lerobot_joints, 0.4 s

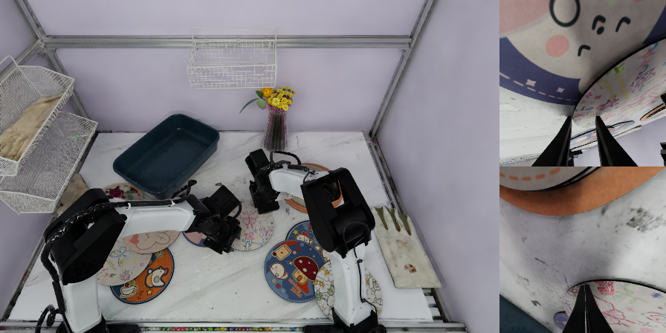R joints 27 118 78 -35 0 100, 389 -104 16, 24 11 -96, -92 -28 -27, 0. L joints -48 110 67 -27 9 -107, 254 -21 18, 9 -36 -93, 83 -48 27, 31. Camera -129 -74 824, 64 1 -76, 0 -100 0
{"right_j1.pos": 26.6, "right_j2.pos": 117.8, "right_j3.pos": 78.5, "right_j4.pos": -34.8, "right_j5.pos": 0.0, "right_j6.pos": 99.7, "right_grip.pos": 0, "left_j1.pos": -48.4, "left_j2.pos": 110.4, "left_j3.pos": 66.6, "left_j4.pos": -26.8, "left_j5.pos": 9.0, "left_j6.pos": -107.3, "left_grip.pos": 33}

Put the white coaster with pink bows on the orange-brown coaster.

{"right_j1.pos": 26.7, "right_j2.pos": 117.8, "right_j3.pos": 77.7, "right_j4.pos": -36.1, "right_j5.pos": -0.5, "right_j6.pos": 99.8, "right_grip.pos": 0, "left_j1.pos": -49.4, "left_j2.pos": 101.8, "left_j3.pos": 52.7, "left_j4.pos": -3.8, "left_j5.pos": 3.0, "left_j6.pos": -105.6, "left_grip.pos": 33}
